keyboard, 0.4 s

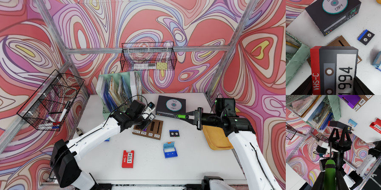R 181 518 353, -85 35 39, -11 61 -78, 15. L -2 636 420, 42 76 50, 65 14 -75, 59. Camera 843, -2 71 70, 100 3 0

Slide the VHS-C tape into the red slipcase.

R> a1 x15 L> d70 r19 w3 k11 q5 l28 x41
